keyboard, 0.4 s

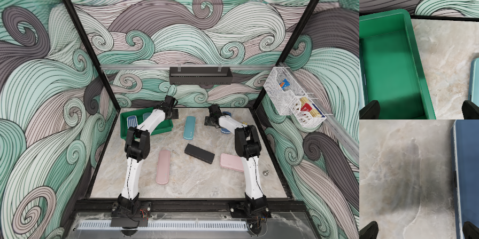R 257 850 683, 17 82 54, 97 -4 -24, 93. L -83 764 689, 0 79 61, 100 -2 4, 93. Camera 895, 0 76 65, 100 1 0

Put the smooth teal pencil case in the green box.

R> d56 f9 w16 e1 L> d56 f11 s7 e4
